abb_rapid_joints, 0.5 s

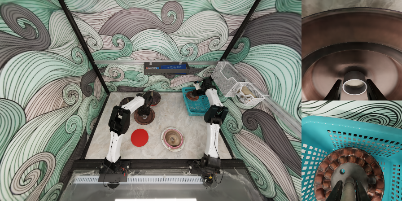R joints -12 150 147 -53 -13 -18, 623 -397 110, 58 10 -81, 17 -99 0, 19. L joints -26 127 104 -67 0 -27, 384 116 61, 0 -1 -100, 2 -100 1, 41. Camera -55 60 795, 65 0 -76, 0 -100 0
T_ROB_R: MoveAbsJ [-12.3,150.3,146.8,-52.5,-12.7,-17.7], vmax, fine, tool0;
T_ROB_R: g_MoveTo 18.9;
T_ROB_L: MoveAbsJ [-26.1,126.6,104.2,-67.2,0.4,-27.3], vmax, fine, tool0;
T_ROB_L: g_MoveTo 41.0;

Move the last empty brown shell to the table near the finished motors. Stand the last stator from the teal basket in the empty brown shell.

T_ROB_R: g_MoveTo 0.0;
T_ROB_L: MoveAbsJ [-26.4,131.0,99.8,-58.6,-0.3,-26.7], vmax, fine, tool0;
T_ROB_L: g_MoveTo 0.0;
